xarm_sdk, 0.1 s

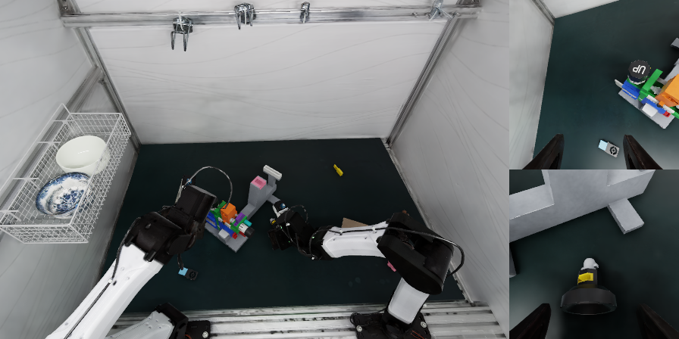R 306 -23 29, 63 28 -73, 41 -91 1, 82. L 236 260 257, 67 23 -71, 2 -96 -29, 59. Camera -129 82 875, 64 -2 -77, -4 -100 -1
right.set_servo_cartesian([305.6, -22.8, 29.1, 179.2, -43.4, 25.0])
right.set_gripper_position(780)
left.set_servo_cartesian([235.9, 260.1, 257.2, -157.8, -40.2, -13.6])
left.set_gripper_position(564)

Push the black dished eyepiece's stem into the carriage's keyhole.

right.set_servo_cartesian([312.0, -15.7, 24.8, 179.4, -43.6, 25.7])
right.set_gripper_position(791)
left.set_servo_cartesian([236.0, 260.3, 257.1, -157.7, -40.2, -13.7])
left.set_gripper_position(561)
